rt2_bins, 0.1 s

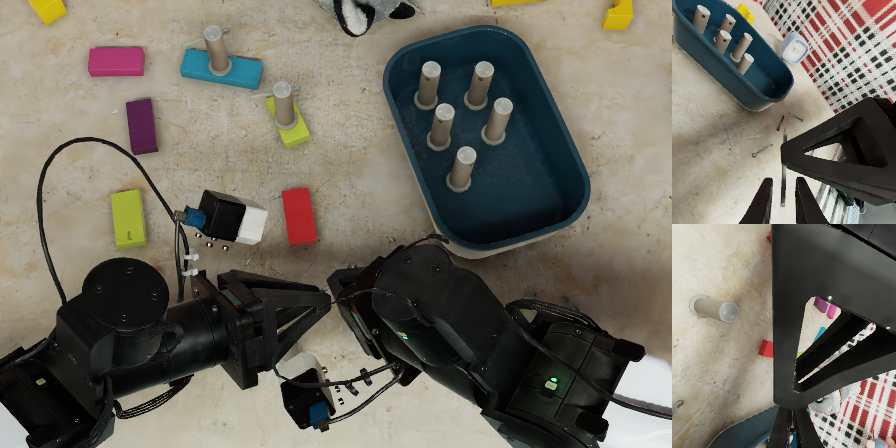R 215 -5 146, 53 56 -64, 49 41 77, 3. L 201 25 140, 37 -87 -34, -58 -50 64, 15. Camera -2 0 853, 36 0 -93, 0 -100 0

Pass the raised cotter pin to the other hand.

0 128 128 128 128 128 128 255 128 128 128 128 128 128 212
